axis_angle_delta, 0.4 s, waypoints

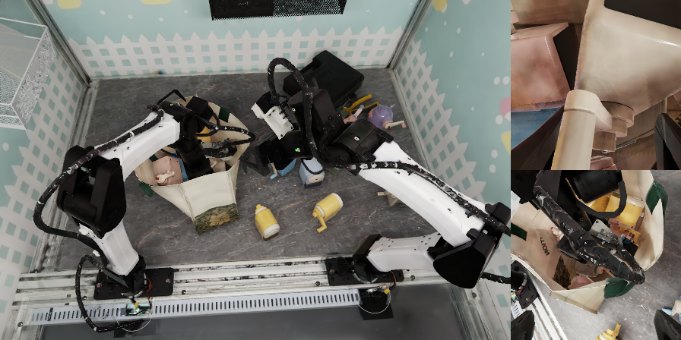R 227 -31 275, 34 70 -63, 71 -63 -32, 94. L 275 121 84, -7 -13 -99, -95 -29 10, 59. Camera -158 1 873, 49 -3 -87, -6 -100 0

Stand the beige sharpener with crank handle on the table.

right position: 0.0 0.1 0.0; rotation: -0.52 0.69 0.50 0.3; gripper: 9.5
left position: 0.4 -0.4 0.0; rotation: -0.70 -0.71 0.01 1.5; gripper: 0.0
